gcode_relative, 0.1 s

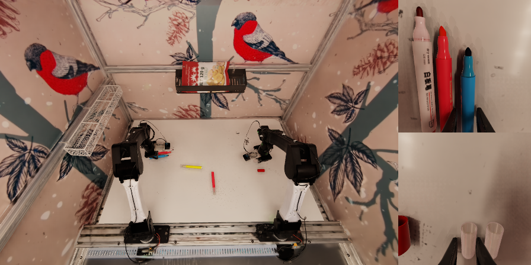R 381 -303 13, 0 -2 -100, 97 25 0, 22. L 415 329 17, 2 -17 -98, -99 -14 0, 22. Camera -118 64 881, 64 0 -77, -1 -100 0

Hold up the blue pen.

T1 G91 G1 X0.0 Y0.0 Z0.0 A0.0 B0.0 C0.0 S20.4
T2 G91 G1 X-0.3 Y0.0 Z-2.2 A0.0 B0.0 C0.0 S21.6
